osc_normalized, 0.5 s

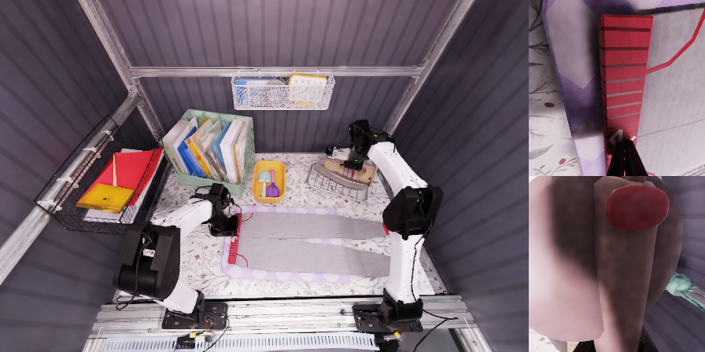R 545 -291 162, 44 -18 -88, 82 -31 47, 24. L 264 205 53, -1 -32 -95, -4 -95 32, 0. Camera -44 80 798, 63 1 -78, 1 -100 0

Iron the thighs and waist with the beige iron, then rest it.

[-0.005, 0.007, -0.116, 0.003, -0.023, -0.004, 1.00, 0.000, 0.000, 0.000, 0.008, 0.000, 0.000, 1.00]
